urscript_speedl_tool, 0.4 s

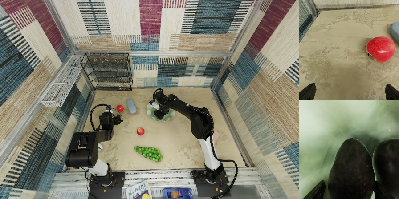R 84 832 532, -12 97 20, 63 -8 77, 66. L -290 809 505, -20 50 84, 98 13 16, 93. Camera 882, 0 77 63, 100 0 0

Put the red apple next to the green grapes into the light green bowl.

speedl(in_tool([-0.080, 0.061, -0.089, -0.04, 0.00, 0.11]), a=5) # right
rq_move(71) # right
speedl(in_tool([0.042, 0.025, 0.036, -0.41, -0.42, 0.40]), a=5) # left
rq_move(16) # left
